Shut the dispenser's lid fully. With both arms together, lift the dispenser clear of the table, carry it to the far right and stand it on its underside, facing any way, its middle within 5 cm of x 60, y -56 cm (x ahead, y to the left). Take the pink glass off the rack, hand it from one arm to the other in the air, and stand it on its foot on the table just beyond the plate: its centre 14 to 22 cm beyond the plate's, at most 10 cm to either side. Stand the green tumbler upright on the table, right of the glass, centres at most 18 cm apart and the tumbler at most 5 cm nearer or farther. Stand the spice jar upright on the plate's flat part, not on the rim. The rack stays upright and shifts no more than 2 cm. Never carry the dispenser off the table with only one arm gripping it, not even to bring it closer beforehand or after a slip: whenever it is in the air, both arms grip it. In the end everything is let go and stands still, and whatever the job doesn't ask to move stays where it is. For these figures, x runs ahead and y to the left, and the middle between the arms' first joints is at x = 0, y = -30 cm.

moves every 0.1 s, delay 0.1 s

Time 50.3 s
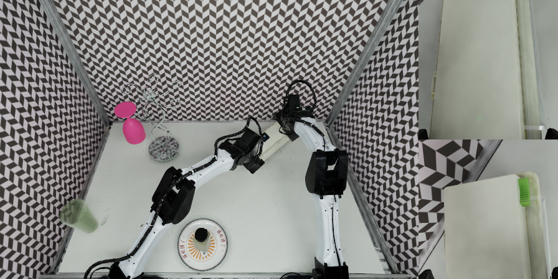C550 R587695433519579559557540428093 L541696395537574555563523426095

R500442484507486493500 L479437491506500496500
R499448478507482491500 L468448484503499498500
R499454478507479489500 L464457481500499499500
R500466481506480489500 L466468485500499499500
R499474483505480489500 L466475485499498500500
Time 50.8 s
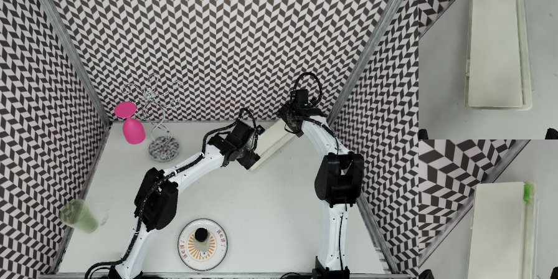C550 R586680425514574566570539441093 L531681388538574556565522427095

R501477482506480489500 L465479482498498500500
R502478481506480489500 L465479480497498500500
R502474480507481488500 L463477481498497499500
R501471482509481488500 L461476482498496498500
R500473481509481488500 L460479481498495499500
